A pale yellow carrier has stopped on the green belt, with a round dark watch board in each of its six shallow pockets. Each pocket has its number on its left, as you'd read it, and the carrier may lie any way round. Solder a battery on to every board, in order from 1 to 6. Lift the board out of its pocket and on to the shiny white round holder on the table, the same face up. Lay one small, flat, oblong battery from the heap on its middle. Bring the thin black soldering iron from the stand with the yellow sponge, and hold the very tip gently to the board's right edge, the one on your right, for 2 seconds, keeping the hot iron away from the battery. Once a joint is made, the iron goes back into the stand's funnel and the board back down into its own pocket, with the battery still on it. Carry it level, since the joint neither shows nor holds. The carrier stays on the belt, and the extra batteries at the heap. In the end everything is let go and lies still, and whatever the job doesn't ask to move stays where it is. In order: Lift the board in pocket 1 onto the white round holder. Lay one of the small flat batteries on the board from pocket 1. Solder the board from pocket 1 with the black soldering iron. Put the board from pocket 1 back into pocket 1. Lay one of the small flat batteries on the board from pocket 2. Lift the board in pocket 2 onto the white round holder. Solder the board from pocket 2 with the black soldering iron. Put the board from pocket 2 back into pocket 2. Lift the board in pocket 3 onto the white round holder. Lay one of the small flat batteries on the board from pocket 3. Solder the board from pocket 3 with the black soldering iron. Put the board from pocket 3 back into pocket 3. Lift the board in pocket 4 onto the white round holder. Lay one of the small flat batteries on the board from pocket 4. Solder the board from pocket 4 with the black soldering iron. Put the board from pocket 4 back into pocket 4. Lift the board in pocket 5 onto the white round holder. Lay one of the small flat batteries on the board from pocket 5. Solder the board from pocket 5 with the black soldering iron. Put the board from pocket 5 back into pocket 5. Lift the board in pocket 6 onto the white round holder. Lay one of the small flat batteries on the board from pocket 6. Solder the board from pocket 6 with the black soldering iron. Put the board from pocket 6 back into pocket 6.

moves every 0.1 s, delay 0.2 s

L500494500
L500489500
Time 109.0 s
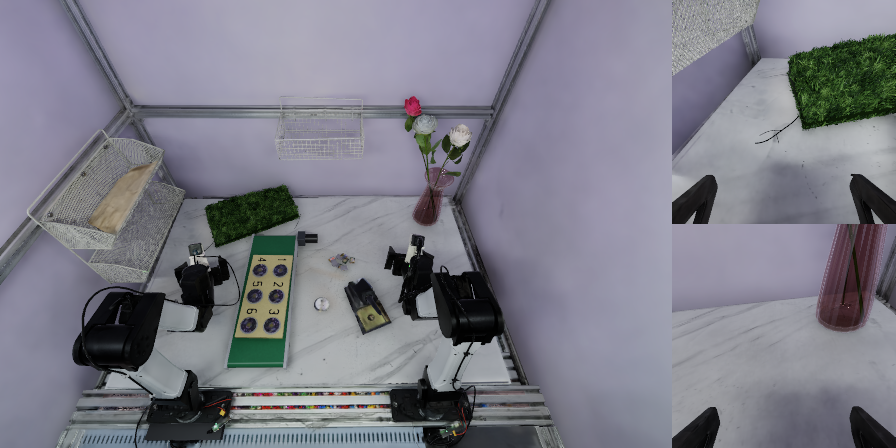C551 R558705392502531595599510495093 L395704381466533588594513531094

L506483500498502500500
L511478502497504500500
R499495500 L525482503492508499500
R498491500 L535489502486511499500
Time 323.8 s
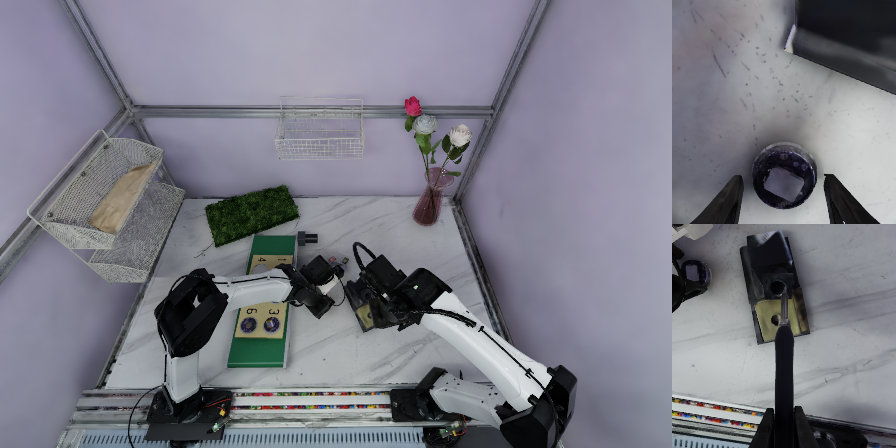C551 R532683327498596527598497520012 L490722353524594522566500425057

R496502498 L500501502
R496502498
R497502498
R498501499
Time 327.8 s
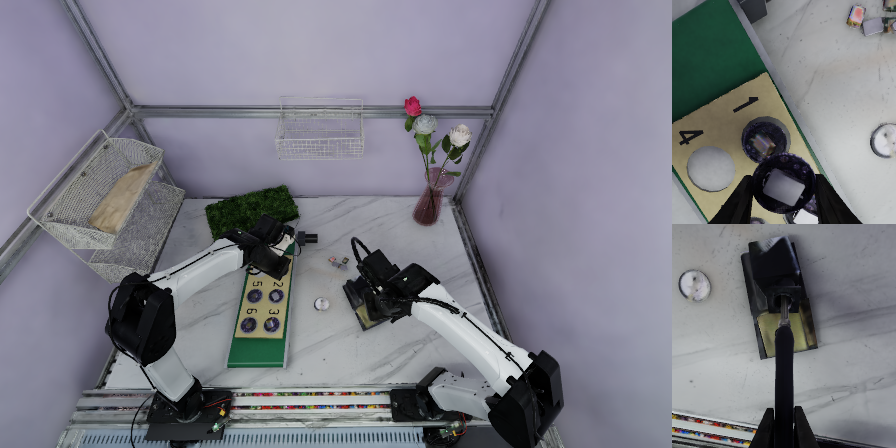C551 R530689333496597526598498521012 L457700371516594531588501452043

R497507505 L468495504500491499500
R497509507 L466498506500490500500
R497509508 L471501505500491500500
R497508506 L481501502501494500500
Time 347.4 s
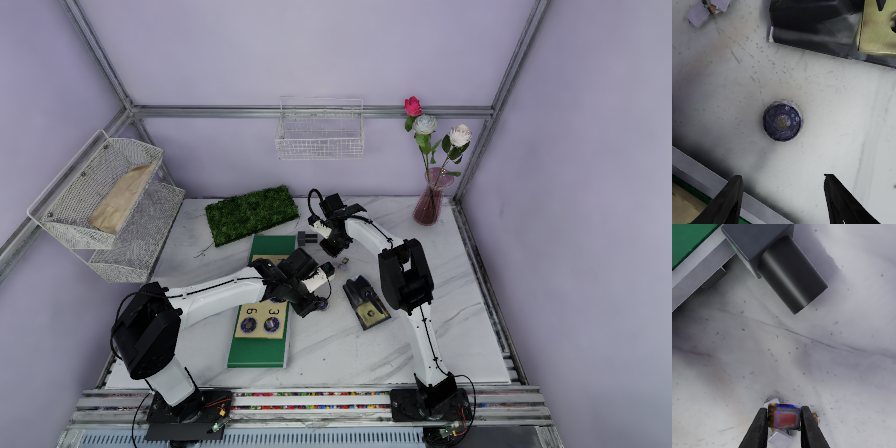C551 R497713395478595521565498576022 L481705347532592522557500418057

R491473474505491503500 L463491490508487492500
R487471469506488504500 L465493492508487493500
R485476464505486504500 L470493494508488493500
R488484459503486503500 L472495495507488493500
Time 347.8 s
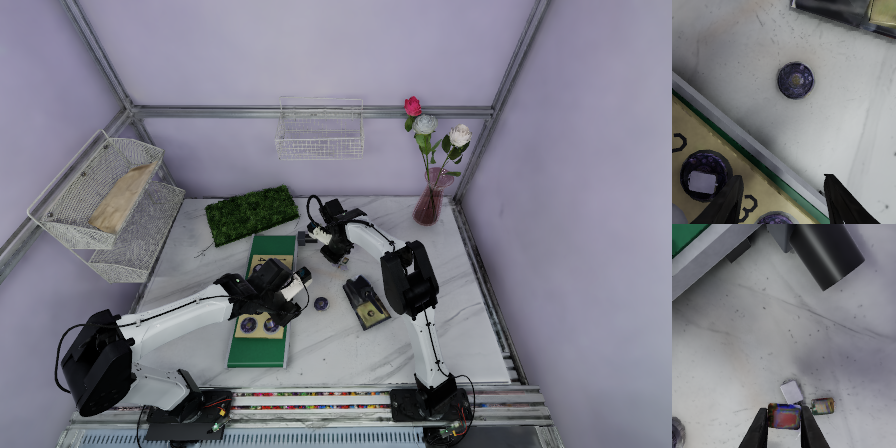C551 R497712388478596519560498580022 L469703341534590529565500424057

R487488457502485503500 L475497496506489494500
R487488456502485504500 L479498498506490495500
R487487456503485504500 L481499499505492495500
R486486456503484504500 L484500500505493496500
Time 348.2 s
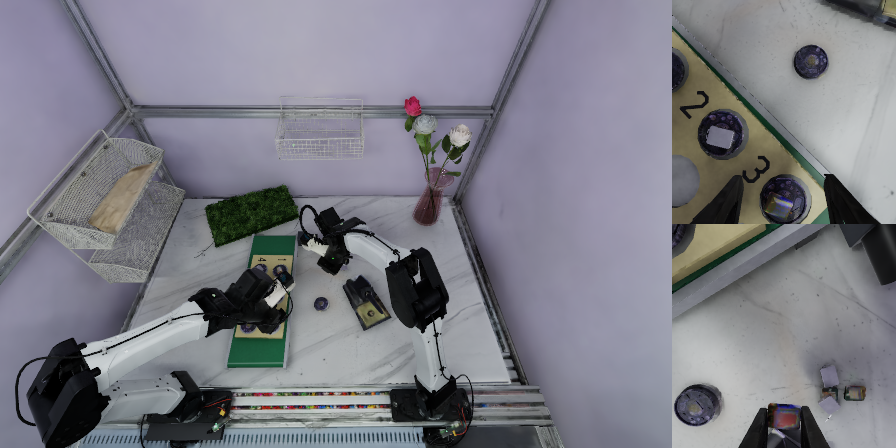C551 R494710376477596516549498587022 L461702337535587535571500429057

R486486456503484504500 L487500500504493497500
R489488467502488504500 L493499501504495497500
R491495471501489504500 L495499503503495497500
R493501473501491503500 L496499503503496498500
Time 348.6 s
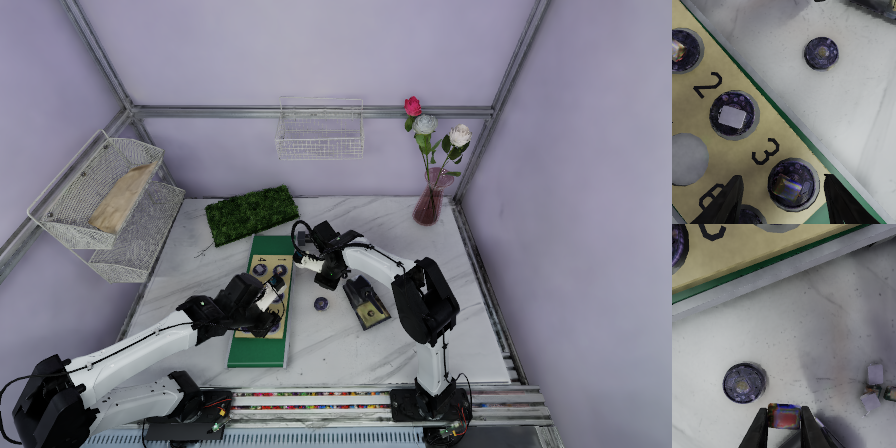C551 R491708362475596512535498594022 L456702336535585538574500432057

R495502478501493503500 L496499504503496498500
R494505484501495503500 L496499504503496498500
R494506493501497504500 L496499504503496498500
R495509495501498504500 L497498503503497498500
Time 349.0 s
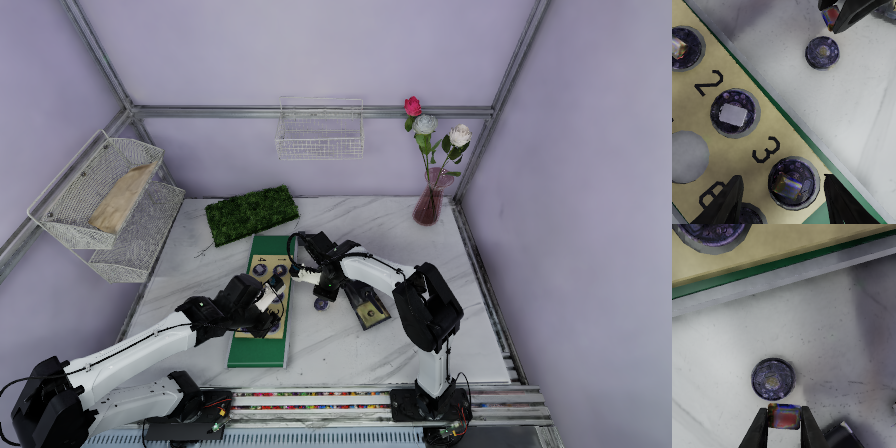C551 R490711355475596508527499596022 L456702336535585539574500433057

R496511494500498503500 L499498503503498499500
R497508494500498503500 L500499502
R497509494500498502500
R497510494
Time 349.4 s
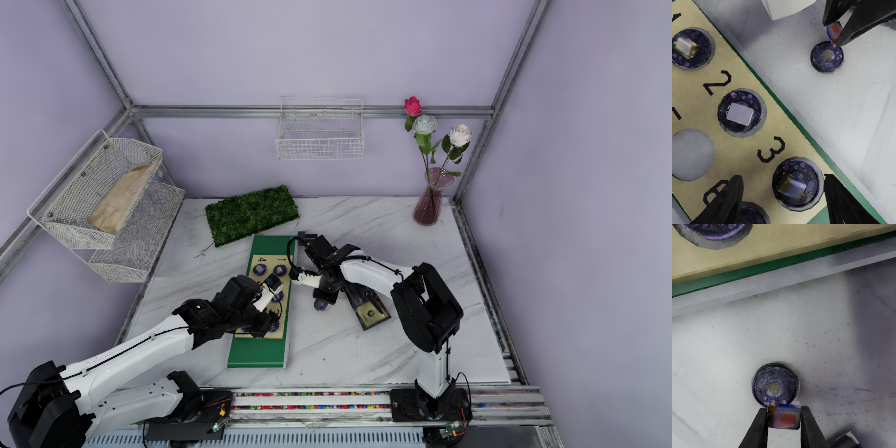C551 R490713354474596509526498597022 L455702336536584542576500435057

R498512493498499501500
R498514493
R499512492
R499511492
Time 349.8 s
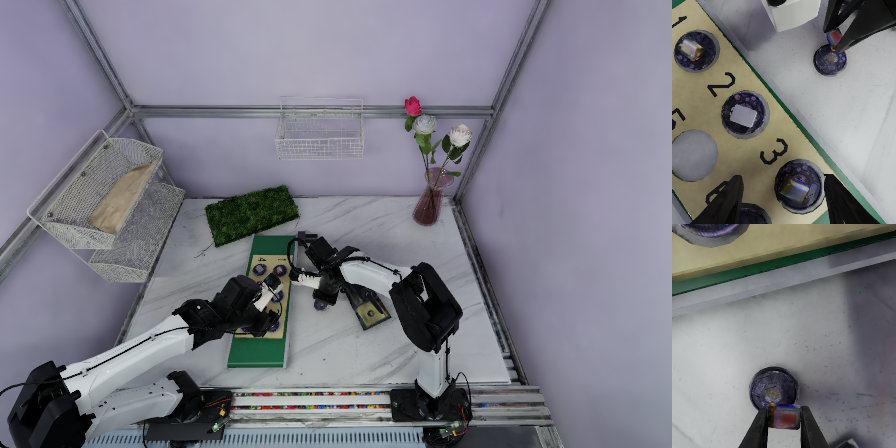C551 R489715355473596510526497597022 L455702337535583543577501436057

R499510492497499500500
R499508493
R499507493
R498503493
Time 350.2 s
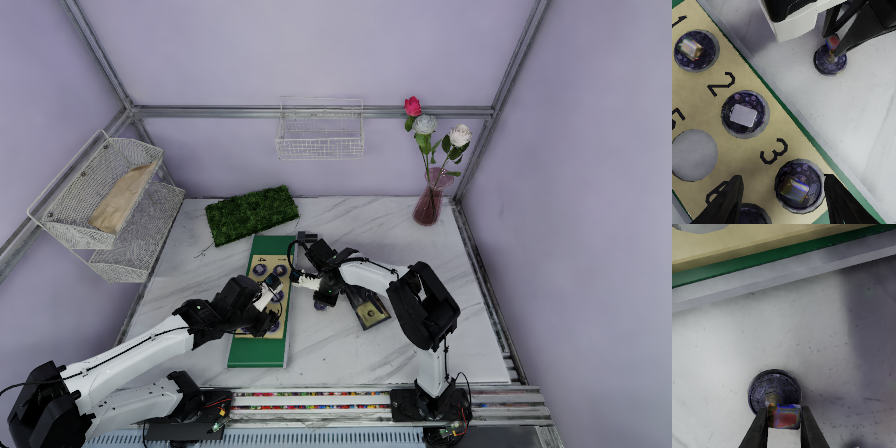C551 R490718354474596509526498597022 L455702337535583543577501436057

R498501494
R498501494
R498501494
R499501495
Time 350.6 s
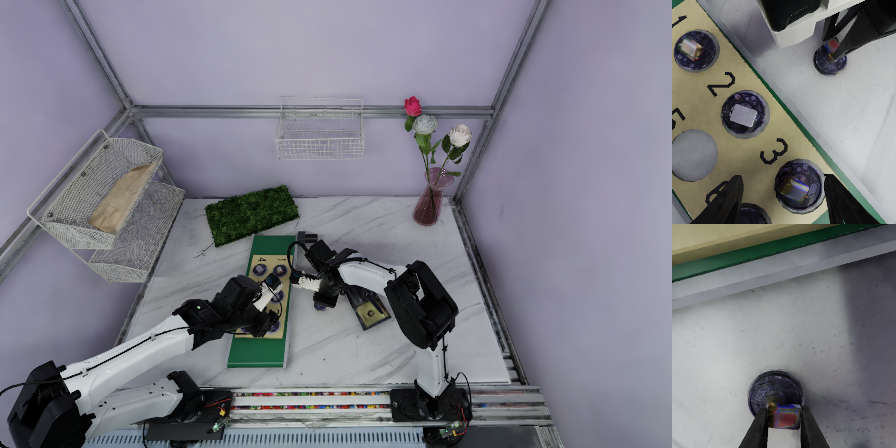C551 R490719354474596508525499597022 L455702337535583543577501436057

R500501496
hold
hold
R499498501
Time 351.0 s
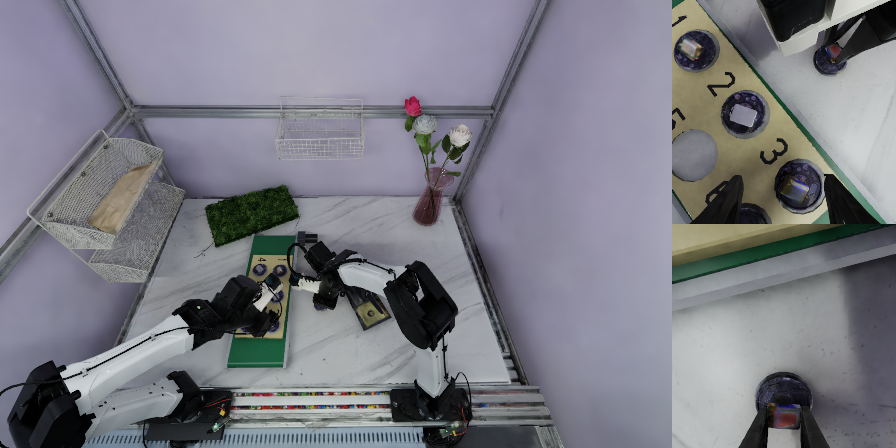C551 R489719352474596506525501597022 L455702337535583543577501436057

R499497501
R499498501
R500498501
R500498501
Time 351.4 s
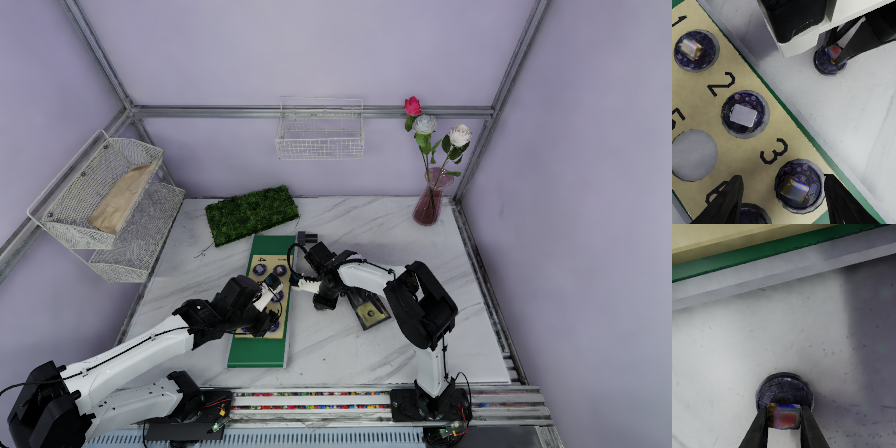C551 R489720352474596506525500597022 L455702337535583543577501436057

R500498501
R500498501
hold
R500500501
R501502502
R501503502
R501505502
R502505502
R502504501
R502504501
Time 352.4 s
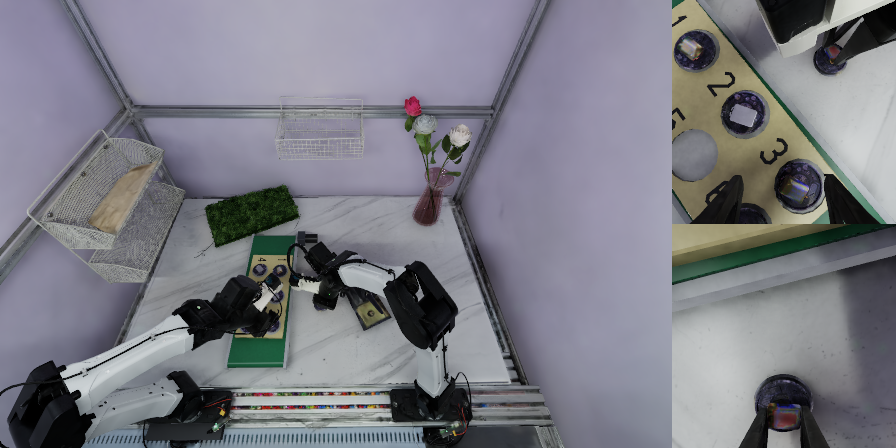C551 R489720353473596507524500597022 L455702337535583543577501436057

R502504501
R502503501
R502503501
R502503501
R502503500
R501503500
R501503500
R501503500
R501503500
R501503500
R501503500
R501502500
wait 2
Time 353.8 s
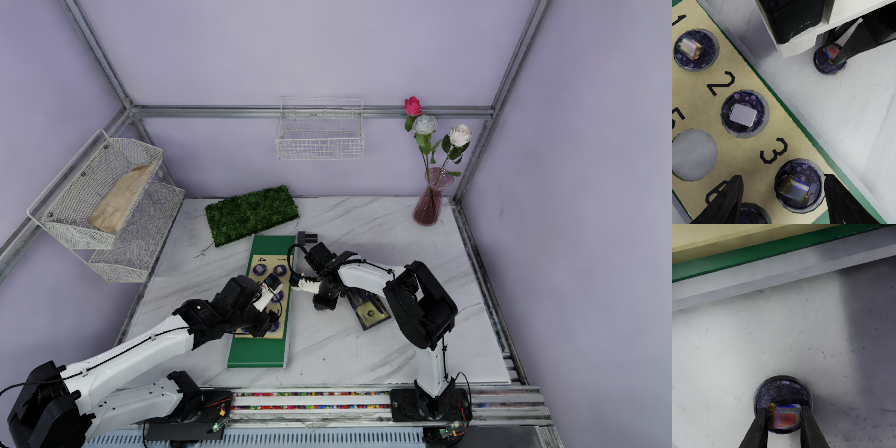C551 R489720353473596507524500597022 L455702337535583543577501436057

hold
R500501500500500500515
R500500500500500500515
R500500500500500500510
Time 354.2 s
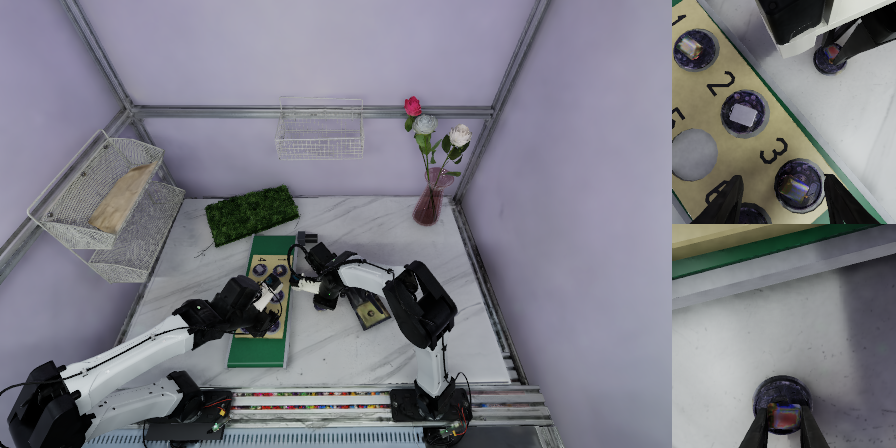C551 R489721353473596507524500597024 L455702337535583543577501436057

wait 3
R499489500501500502500
R498478501503500503500
R500457501504501504515
R502437501505503505515
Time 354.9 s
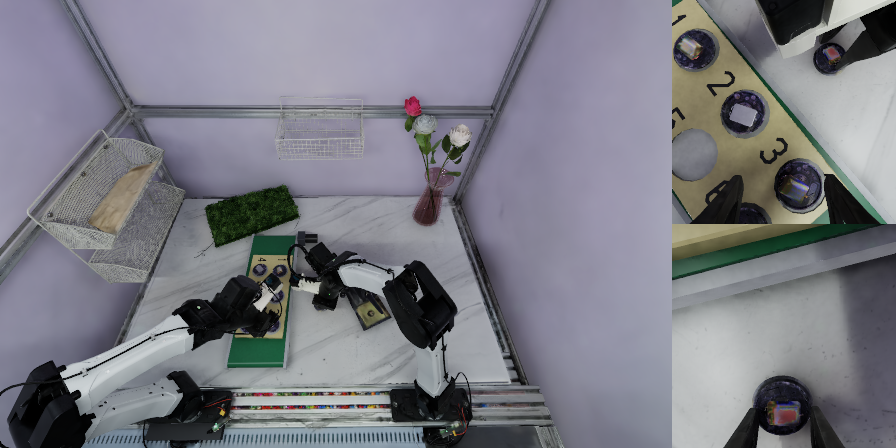C551 R489721353473596507524500597036 L455702337535583543577501436057

R510432499505510505509
R517437498504516504500
R528454492501523502500
R534466490499527500500
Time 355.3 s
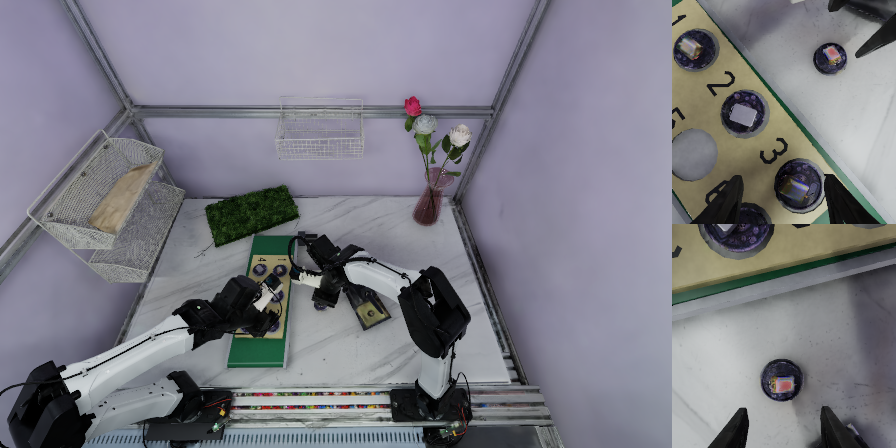C551 R490708353470595511527498596051 L455702337535583543577501436057

R538473488499529499500
R539474488499530499500
R538473490499530499500
R538472490499531500500
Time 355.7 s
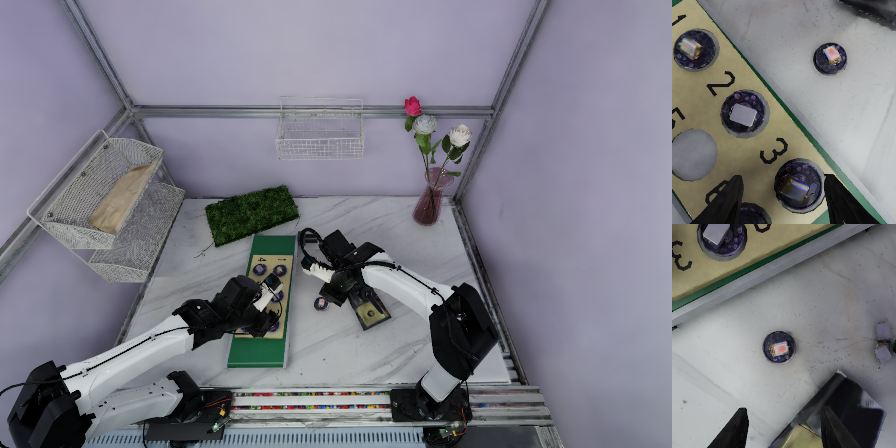C551 R498697350471594517548499588051 L455702337535583543577501436057

R539473490500531500500
R540475488499531499500
R540475488499531499500
R540475488499531499500
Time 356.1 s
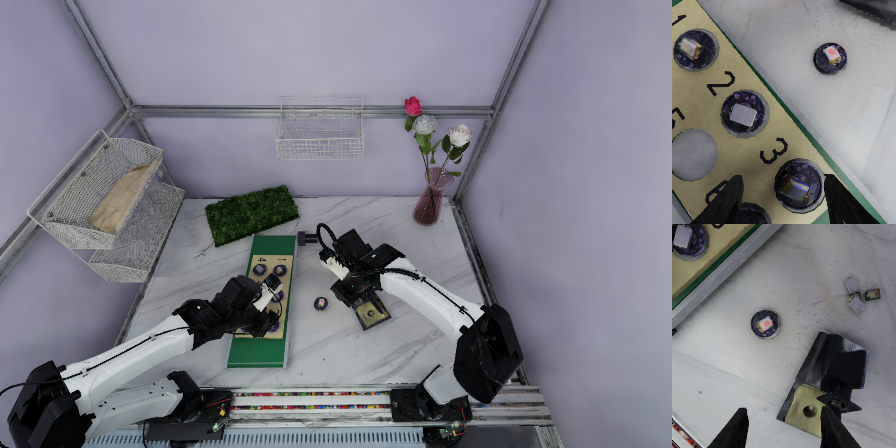C551 R508690347475594524570500572051 L455702337535583543577501436057

R540475488500531499500
R540473488500531499500
R536475490501528499500
R533476492501526499500
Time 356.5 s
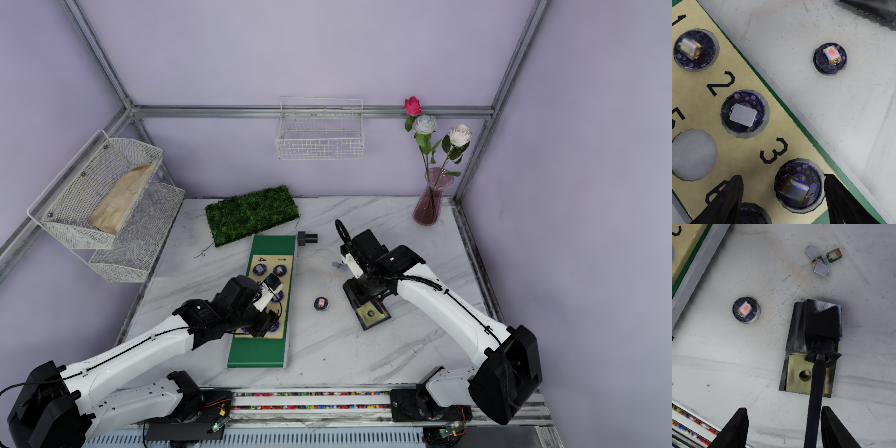C551 R518684343482594527586502551051 L455702337535583543577501436057

R524486496502520499500
R517495499502515498500
R512501501502510498500
R510501501502507498500
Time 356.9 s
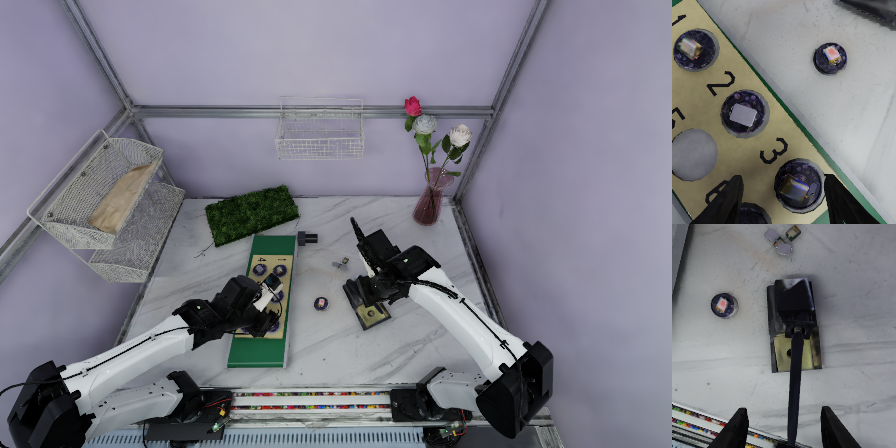C551 R526681341488595528595503531051 L455702337535583543577501436057

R508502502502506498500
R506501503503504498500
R505503504502504498500
R504505504502503498500
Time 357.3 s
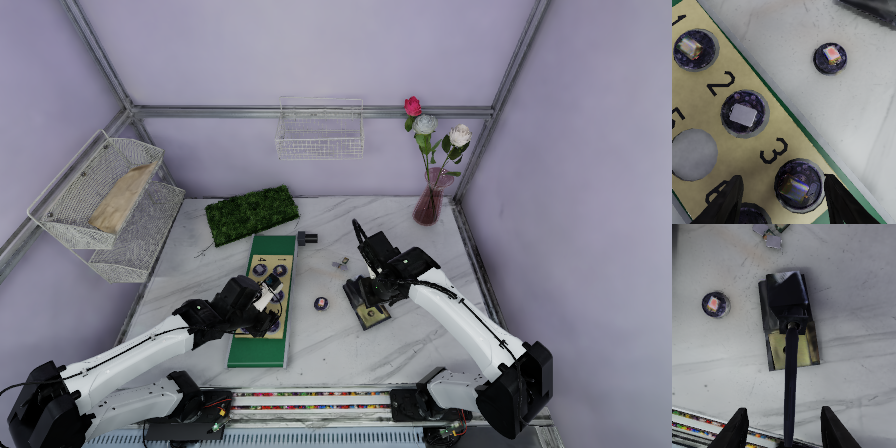C551 R527683340490596527596502527051 L455702337535583543577501436057

R504502505503503498500
R503502505503503498500
R503500506503503498500
R503499506503503498500
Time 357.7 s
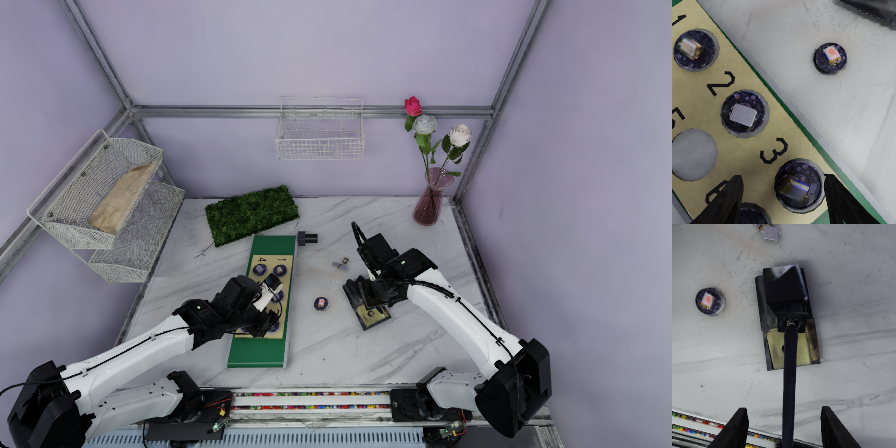C551 R527685340492596525596501527051 L455702337535583543577501436057

R503499505503503498500
R504497505503503498500
R504496504503503499500
R504496504503503499500
